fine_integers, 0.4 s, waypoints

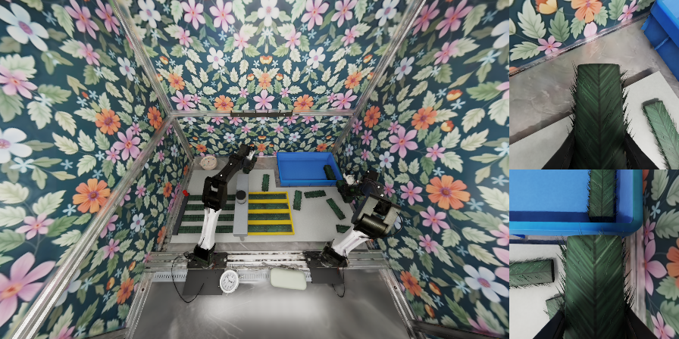R 358 -496 97, 49 5 -87, 4 -100 -3, 38. L 564 89 117, 55 -27 -79, -44 -90 0, 38. Camera -119 63 898, 63 0 -77, -1 -100 0
35775,-49645,9664,-29948,-472,-7947,3827,56373,8905,11731,27684,-6469,9407,3842

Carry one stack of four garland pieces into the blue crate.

35800,-48391,12800,-30181,-21,-8206,2421,56302,8147,11584,28151,-5587,9244,2376
